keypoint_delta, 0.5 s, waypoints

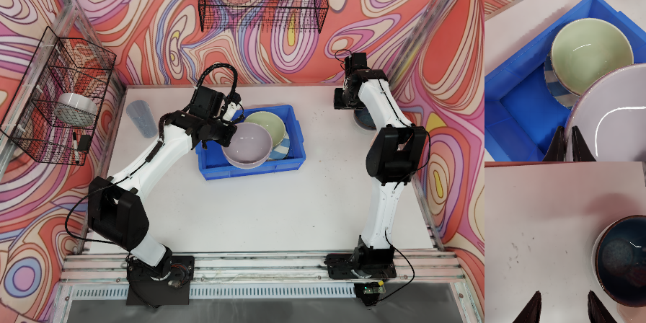R 364 775 652, 17 90 40, 98 -12 -14, 42. L -46 703 489, 38 79 47, 81 -4 -59, 10. Camera 896, -1 88 48, 100 1 0

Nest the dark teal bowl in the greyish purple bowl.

R500500500496500501504499499 L507495501505493506522493497
